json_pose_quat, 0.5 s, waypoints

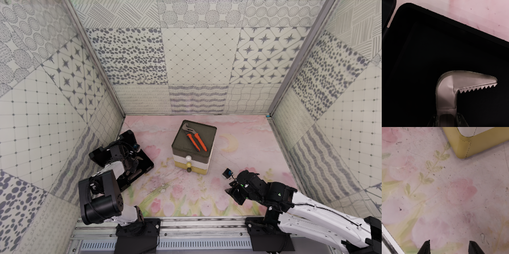R 135 -125 133, 39 44 -81, 74 -67 -1, 37. L 320 399 38, 52 3 -85, -32 -92 -23, 17. Camera -101 57 878, 64 0 -77, -1 -100 0
{"right": {"position": [0.135, -0.125, 0.133], "rotation": [0.128, -0.870, -0.386, -0.279], "gripper": 0.037}, "left": {"position": [0.320, 0.399, 0.038], "rotation": [0.068, -0.944, 0.187, -0.263], "gripper": 0.017}}

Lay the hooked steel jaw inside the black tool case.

{"right": {"rotation": [0.128, -0.870, -0.387, -0.279]}, "left": {"position": [0.332, 0.400, 0.026], "rotation": [0.065, -0.935, 0.195, -0.288], "gripper": 0.001}}
